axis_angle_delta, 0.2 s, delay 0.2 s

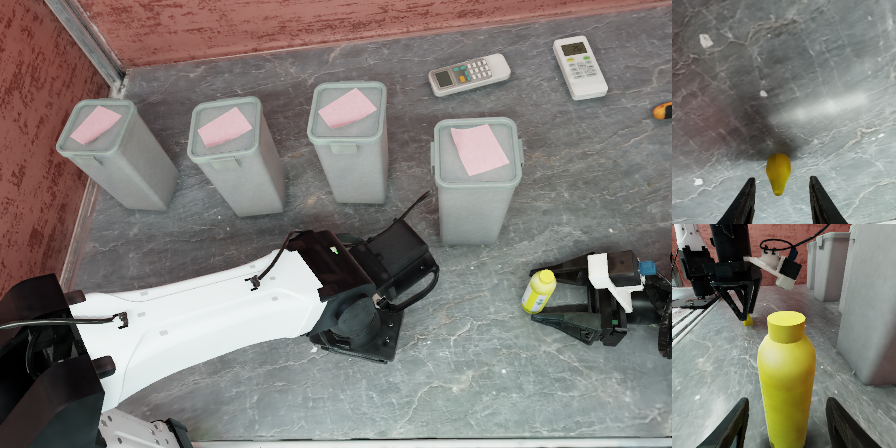R 248 -140 36, 8 99 -8, 100 -8 -1, 56. L 180 85 34, 3 -3 -100, -19 -98 3, 36. Camera 8 4 697, 46 18 -87, 8 -98 -16

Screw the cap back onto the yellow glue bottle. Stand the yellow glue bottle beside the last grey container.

right position: 0.0 0.0 0.0; gripper: 5.6
left position: 0.1 0.2 -1.6; rotation: 0.70 0.66 0.27 3.1; gripper: 3.6
